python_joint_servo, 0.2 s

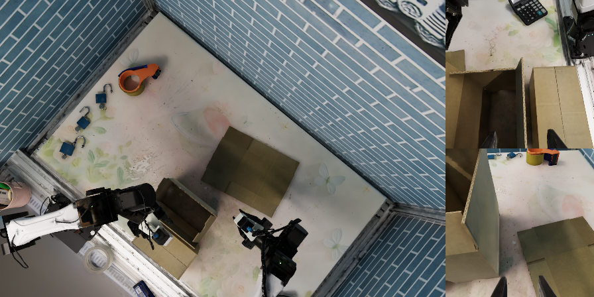R joints 3 109 94 -64 -59 -78, 382 -144 205, 6 86 -51, 100 -7 0, 24. L joints -36 87 91 -63 36 45, 228 16 282, -1 -72 -69, -100 2 0, 43. Camera 445 -27 1355, 6 5 -100, 62 -79 0
right.servo_j([0.054, 1.901, 1.641, -1.122, -1.027, -1.357])
right.gripper.move(0.024)
left.servo_j([-0.625, 1.520, 1.595, -1.100, 0.634, 0.777])
left.gripper.move(0.043)

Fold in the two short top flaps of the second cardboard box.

right.servo_j([0.103, 1.685, 1.452, -1.083, -0.952, -1.276])
left.servo_j([-0.402, 1.493, 1.508, -1.195, 0.799, 1.034])
left.gripper.move(0.024)
